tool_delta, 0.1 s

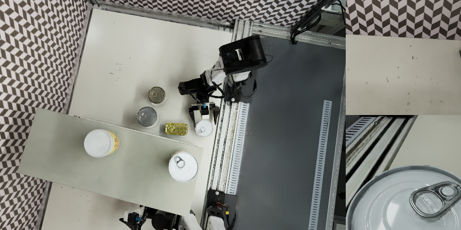R 136 1000 62, 12 26 -96, -99 8 -10, 86. L -202 918 -280, -98 16 9, 10 0 100, 95. Camera 1038, -1 100 10, 100 1 0

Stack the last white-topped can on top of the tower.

R508512509498506492499 L500500500500500500500
